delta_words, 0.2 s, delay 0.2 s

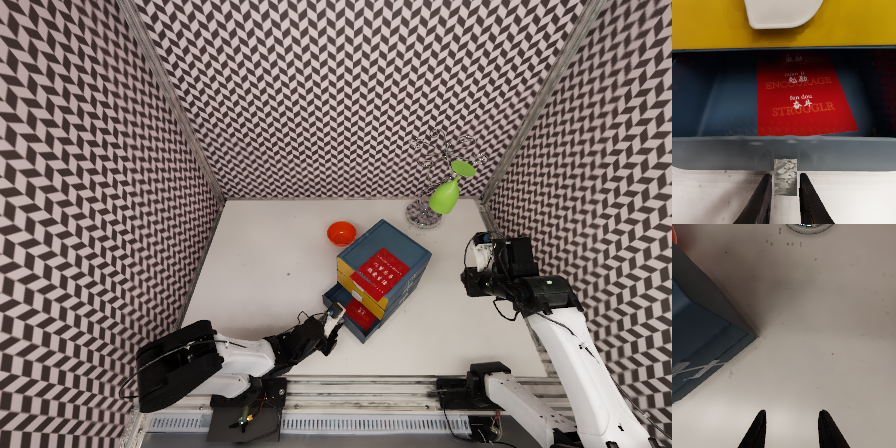R 341 658 345, -5 83 56, 100 1 8, 30. L -10 841 290, 60 55 58, 69 1 -72, 17. Camera 889, -1 78 63, 100 2 0

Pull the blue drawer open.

R right 0 tipaway 0 open 1 L left 23 down 4 near 25 tipnear 6 tipleft 6 close 2
